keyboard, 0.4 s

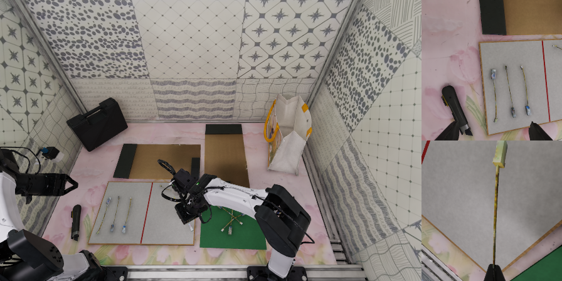R -91 814 301, -34 94 -5, 77 30 56, 1. L -479 667 352, 25 87 42, 97 -22 -11, 63. Camera 896, 0 77 63, 100 0 0

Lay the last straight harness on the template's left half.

R> a59 f3 w1 k4 e11 j2 x1 L> x1
